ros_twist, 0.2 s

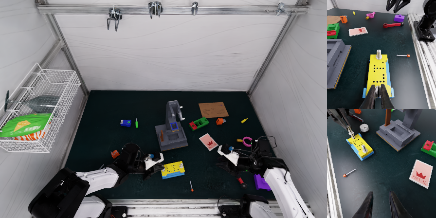R 190 -210 121, 35 68 -64, 89 -46 -1, 25. L 187 55 80, 16 -89 -43, -98 -18 0, 11. Camera -121 56 877, 64 -1 -77, -1 -100 1

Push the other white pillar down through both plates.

right_twist: {linear: {x: 0.000, y: 0.000, z: 0.000}, angular: {x: 0.00, y: 0.00, z: 0.00}}
right_gripper: {position: 0.026}
left_twist: {linear: {x: -0.001, y: 0.001, z: -0.021}, angular: {x: 0.00, y: 0.00, z: 0.00}}
left_gripper: {position: 0.005}
